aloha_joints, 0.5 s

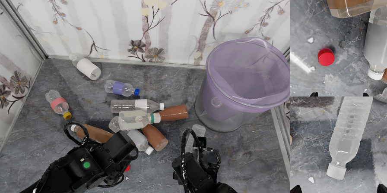R joints 41 78 47 -33 23 38, 271 -152 91, 55 -3 -84, -4 -100 1, 83. L joints -41 89 65 -49 1 -102, 250 80 103, 22 -20 -96, 82 -49 29, 45. Camera 149 -9 751, 49 5 -87, 9 -100 -1
[-0.720, 1.550, 1.134, -0.849, 0.018, -1.773, 0.47, 0.720, 1.359, 0.819, -0.583, 0.408, 0.665, 0.86]

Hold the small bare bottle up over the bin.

[-0.720, 1.550, 1.134, -0.849, 0.018, -1.773, 0.47, 0.716, 1.346, 0.822, -0.590, 0.402, 0.651, 0.86]
